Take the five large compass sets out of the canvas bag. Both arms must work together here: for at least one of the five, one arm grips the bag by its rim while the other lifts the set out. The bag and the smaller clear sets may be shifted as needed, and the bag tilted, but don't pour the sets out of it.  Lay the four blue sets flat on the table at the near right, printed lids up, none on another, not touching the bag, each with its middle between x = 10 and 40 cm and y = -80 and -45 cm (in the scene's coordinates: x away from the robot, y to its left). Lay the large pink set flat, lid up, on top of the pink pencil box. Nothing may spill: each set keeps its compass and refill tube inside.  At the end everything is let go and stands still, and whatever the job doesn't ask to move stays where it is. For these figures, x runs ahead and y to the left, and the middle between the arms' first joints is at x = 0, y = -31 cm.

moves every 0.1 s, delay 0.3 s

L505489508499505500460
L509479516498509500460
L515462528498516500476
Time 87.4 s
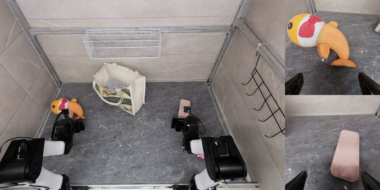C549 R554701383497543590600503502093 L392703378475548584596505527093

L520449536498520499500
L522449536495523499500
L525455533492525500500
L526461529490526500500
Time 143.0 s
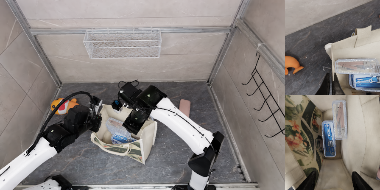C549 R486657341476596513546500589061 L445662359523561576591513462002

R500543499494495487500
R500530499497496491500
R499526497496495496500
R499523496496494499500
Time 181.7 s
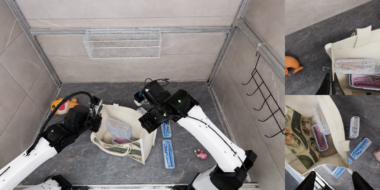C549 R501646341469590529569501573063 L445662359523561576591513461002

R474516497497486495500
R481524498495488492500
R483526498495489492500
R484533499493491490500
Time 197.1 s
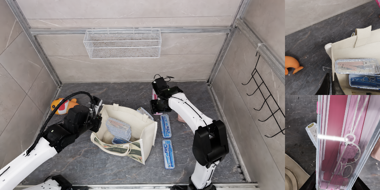C549 R517682382487593534598506520055 L445662359523561576591513461003

R512524516502504494500
R512524517502504494500
R512525516502504494500
R511525515502503494500
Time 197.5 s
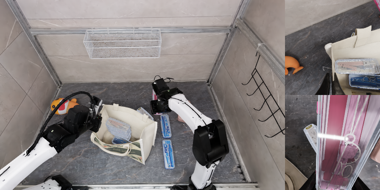C549 R518684383488593536598505519055 L445662359523561576591513461003

R510524514501503494500
R510521515501503494500
R510520515502504494500
R510519515502504495500
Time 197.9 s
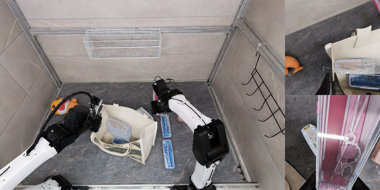C549 R518685383488592536598505519055 L445662359523561576591513461002

R510518514502504495500
R508517511501503495500
R506510507501502497500
R502503504
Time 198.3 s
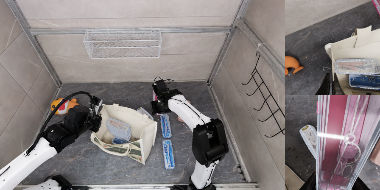C549 R519687385490592537598503519055 L445662359523561576591513461002

R501498502
R500498501
hold
R500499498
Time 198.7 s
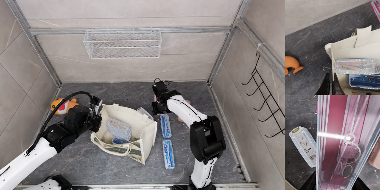C549 R521691387494592538599500517055 L445662359523561576591513461002

R500499498
hold
hold
R500498499
hold
R499498499
R499499499
R499498499
R499498499
R499499499
R499498499
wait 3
R499498500
R499498501
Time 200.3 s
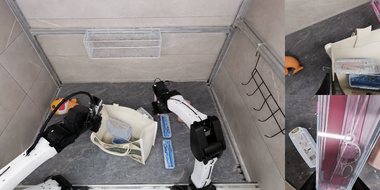C549 R521691387494592538599500516055 L445662359523561576591513461002

R513501502496503500500
R527504504492505500500
R540507506489507499500
R545514507486508499500
R541522502483507499500
R539525499481506499500
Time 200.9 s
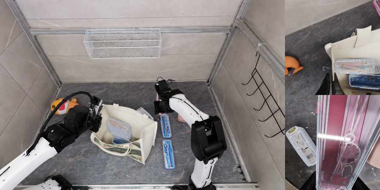C549 R525690388494593535599501513055 L445662359523561576591513461002

R539524497481506499500
R538521498482505500500
R539521497482506500500
R539523496481505500500
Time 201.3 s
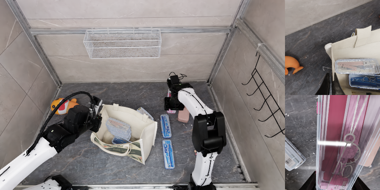C549 R540692391498597525600501502055 L445662359523561576591513461002

R535524495481505500500
R523521493485503500500
R514524490487501500500
R508526490489500501500
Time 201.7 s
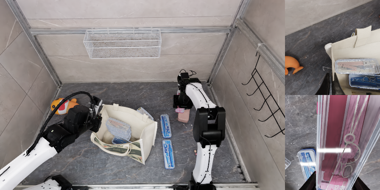C549 R554695394500599513600501494055 L445662359523561576591513461002

R506528493491500501500
R506529495491500501500
R506527495492501500500
R505525496494501500500
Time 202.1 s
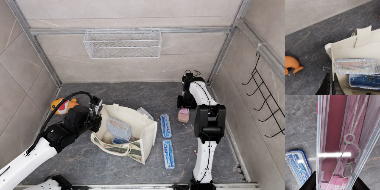C549 R559699393501600505600500491055 L445662359523561576591513461002

R502524496495500500500
R501525495495500500500
R502527494494500500500
R501527494494500500500
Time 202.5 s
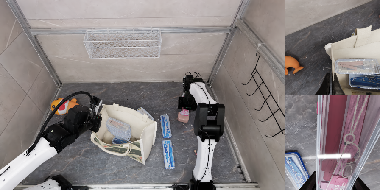C549 R560702393501600502600500490055 L445662359523561576591513461002

R501525494494500500500
R502523493494500500500
R502521493494500500500
R501519493494500500500
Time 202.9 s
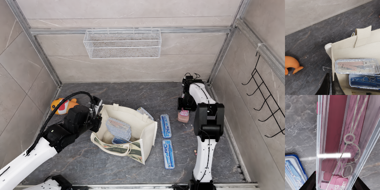C549 R560704393501600503600500490055 L445662359523561576591513461002

R501519493494500500500
R501519492494500500500
R502517493494500500500
R501511495496500500500
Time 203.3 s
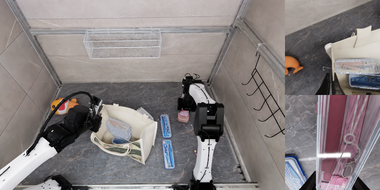C549 R560705394501600503600500490055 L445662359523561576591513461002

R501503498
hold
hold
R500500499499500500514
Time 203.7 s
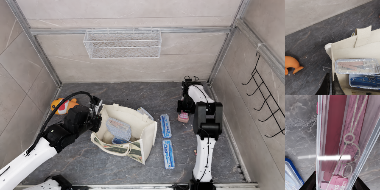C549 R561710392500600499600500490054 L445662359523561576591513461002

R500500499500500500508
hold
hold
hold
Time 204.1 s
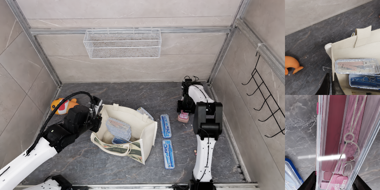C549 R561710392500600499600500490061 L445662359523561576591513461002

hold
hold
R500485500
R500469501
R497449498502499501500
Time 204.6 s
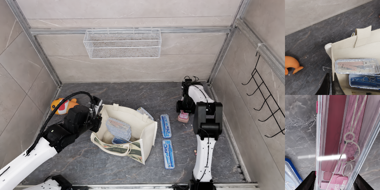C549 R561710392500600498600500490063 L445662359523561576591513461002

R494436495504498501500
R485431480507495501500
R477424470512492501500
R470420464516490502500
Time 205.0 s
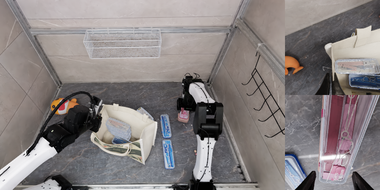C549 R561704393500600499600500490063 L445662359523561576591513461002

R464423462518488503500
R464431464518488503500
R465438464516488503500
R464440465516487503500
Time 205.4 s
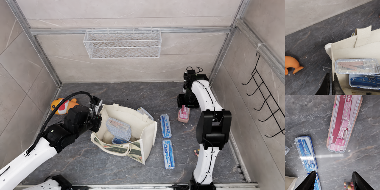C549 R556683385500599510600501497063 L445662359523561576591513461002

R463441464516487504500
R458446462514484504500
R454451460513481503500
R453463465510480503500
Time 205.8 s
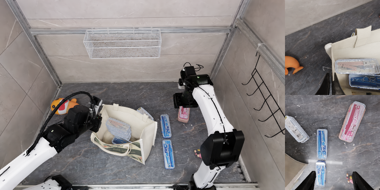C549 R545664375495596527599502510063 L445662359523561576591513461002

R456469471508481502500
R466475478507484502500
R466479480506484502500
R464481479506482502500
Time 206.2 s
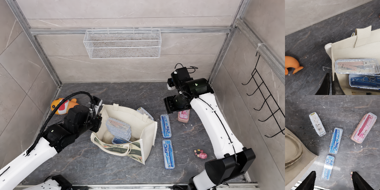C549 R531652363486593535595503530063 L445662359523561576591513461002

R468481481506484503500
R466481481505483503500
R464482481505482503500
R467483483504484503500
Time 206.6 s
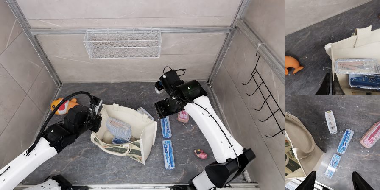C549 R520650357481592533588502547063 L445662359523561576591513461002

R464488483503482503500
R462491483502482502500
R465491484502483502500
R463491483502482502500
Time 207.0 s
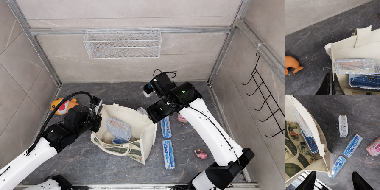C549 R510646351474591532579501561063 L445662359523561576591513461002

R462492482502481502500
R466493483501483502500
R467504485499484499500
R469514488497485496500
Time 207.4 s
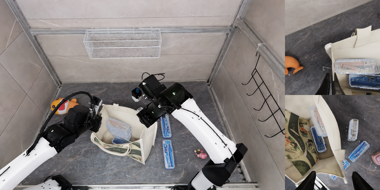C549 R500646346470591527567500574063 L445662359523561576591513461002

R473516489497486495500
R479523492496489494500
R486527495495492492500
R490532497494493491500
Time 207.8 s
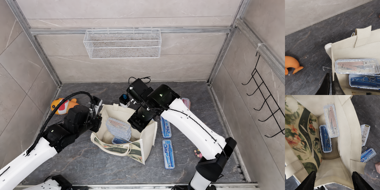C549 R490650342470593520554499584063 L445662359523561576591513461002

R492541497493493488500
R494545496492493487500
R494541496493494488500
R495540495494493489500
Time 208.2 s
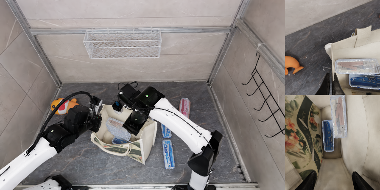C549 R486660342479597512548500588063 L445662359523561576591513461002

R496540494494492490500
R496539494494491491500
R494540494496489495500
R494541493496487498500
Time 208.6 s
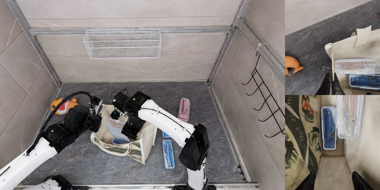C549 R486675341493600502543502590063 L445662359523561576591513461002

R493534492497488501500
R491530494498491503500
R489527496499494505500
R489525496499496505500
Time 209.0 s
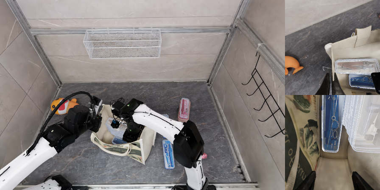C549 R487689339502600495535504594063 L445662359523561576591513461002

R489520496499497505500
R489513497499498505500
R490511497499498504500
R491510497498499503500
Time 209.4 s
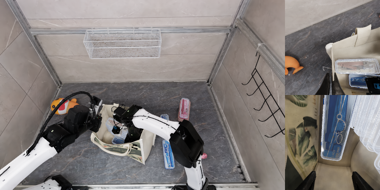C549 R487698338501600493530506595062 L445662359523561576591513461002

R493511496498499502500
R494511495498499502500
R495511495498499502500
R495510495498499502500
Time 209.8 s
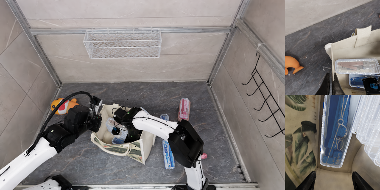C549 R486701338499600493530507595063 L445662359523561576591513461002

R494508496498499502500
R495505496
R495503496
R496502496
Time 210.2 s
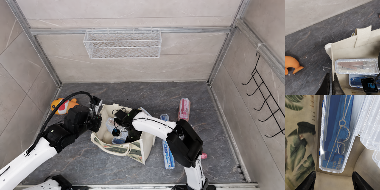C549 R486704338498600492529508595062 L445662359523561576591513461002

R497502496
R497502495
R498501496
R498501497
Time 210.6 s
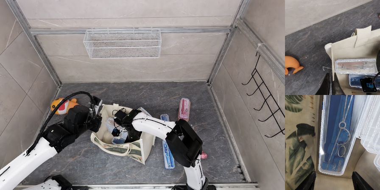C549 R485705338498600492529508595062 L445662359523561576591513461002

R498501497
R498501497
R498501497
R498501497
hold
R500498499
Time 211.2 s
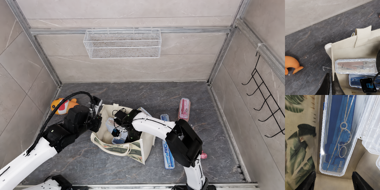C549 R485705338497600491529509595062 L445662359523561576591513461002

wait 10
R500504499
R500508499499500500500
R500509499
R500511499
R500513499
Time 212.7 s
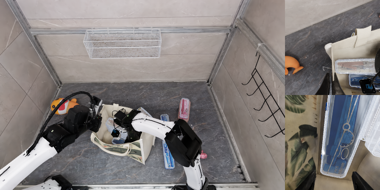C549 R485706337497600491529510595062 L445662359523561576591513461002

R500515499
R501516499
R501514500
R501513500
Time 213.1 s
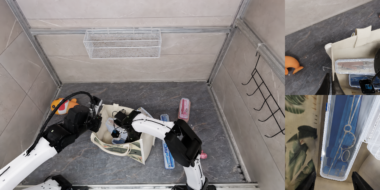C549 R484707337496600491528510595062 L445662359523561576591513461002

R501511501
R502510502501501499500
R502510503502501498500
R502508503
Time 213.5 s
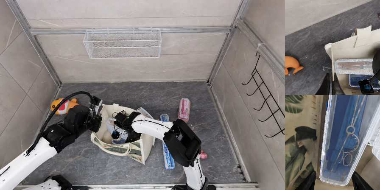C549 R484709337496599490528510595062 L445662359523561576591513461002

R502506503
R502506503
R502506503
R502506503
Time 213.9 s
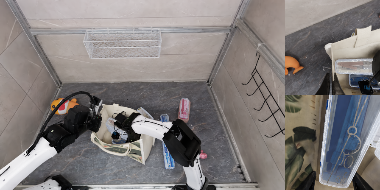C549 R484710336496600491528510596062 L445662359523561576591513461002

R502505503
R502504502
R502501502
R501500502
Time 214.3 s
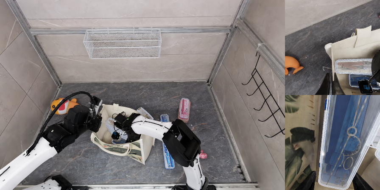C549 R484711337497600492528509596062 L445662359523561576591513461002

R500499502
R500499502
R500499502
R500499502
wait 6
R500499501504499499494
R500500501507499497494
R500500501507500497487
R500500500505500498487
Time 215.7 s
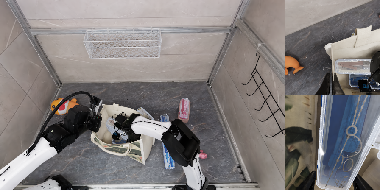C549 R485712337498600492529508595061 L445662359523561576591513461002

R501499500503501499487
R501499499501501500494
R501499499501501500494
R501499499501501500494
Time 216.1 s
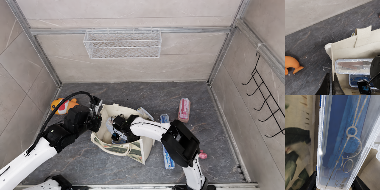C549 R485712337501600496528503596055 L445662359523561576591513461002

R501499499501501500504
hold
hold
hold
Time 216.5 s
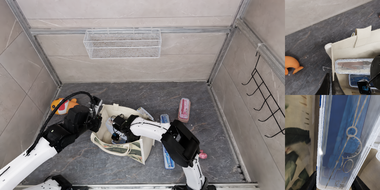C549 R485712337501600497528503596055 L445662359523561576591513461002

hold
hold
R499496495494495503500
R497493491489491506500
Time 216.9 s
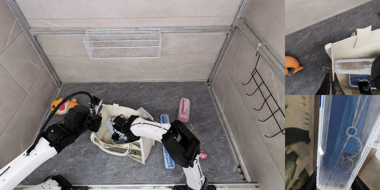C549 R485712337501600497529502596055 L445662359523561576591513461002

R497493492490492506500
R497493492491493505500
R496484493490493506500
R495475492488491508500
R495462493489487509500
R495453495493482510500
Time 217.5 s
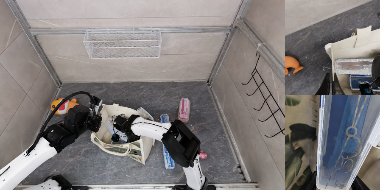C549 R485712335499600492524508597055 L445662359523561576591513461002

R495442496496485511500
R495432495497489512500
R495425494497493513500
R495423492496494513500
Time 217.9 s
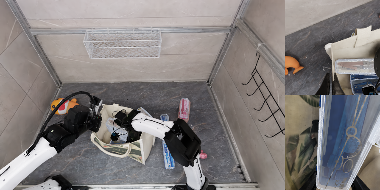C549 R485705335496599485514515598055 L445662359523561576591513461002

R499430494498500511500
R502437497501505509500
R507445503505512507500
R508448508508517507500
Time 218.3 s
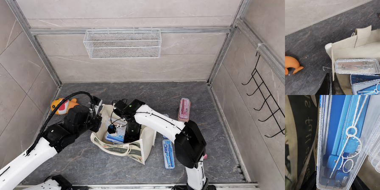C549 R482686336487598487507514599055 L445662359523561576591513462003

R509448510511521508500
R510447511512523509500
R509444510512524511500
R508442509512524513500
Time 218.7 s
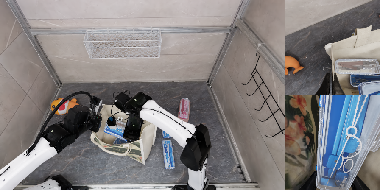C549 R484672337481598493516510598055 L445662359523561576591513462003

R509442508511524515500
R510443506511524516500
R520451506509525515500
R528459506508526514500
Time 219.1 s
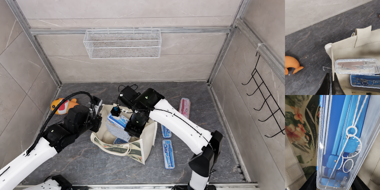C549 R487659339475596509537501593055 L445662359523561576591513462003

R537472507506526511500
R542484509505525509500
R532490511504520507500
R530492512504519507500
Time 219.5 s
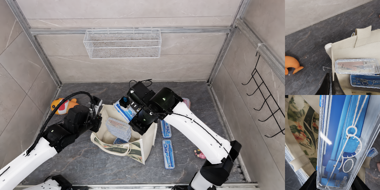C549 R494647338468592523558500582055 L445662359523561576591513462003

R531492513504519507500
R530493512505518507500
R533492511505518507500
R533493510506518507500
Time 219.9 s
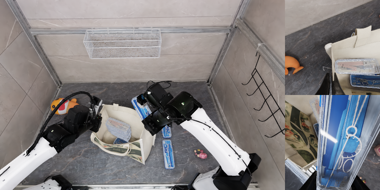C549 R507647339472591529574501567055 L445662359523561576591513462003

R530494510505517506500
R530500507504515505500
R530505505502515504500
R533511503501515503500
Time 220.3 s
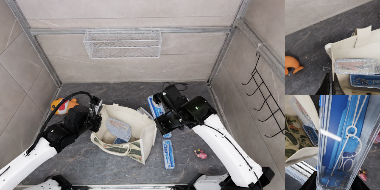C549 R520649339477591534586503551055 L445662359523561576591513462003

R520503505502510504500
R514508502501507503500
R513515500499505502500
R517525495497506501500
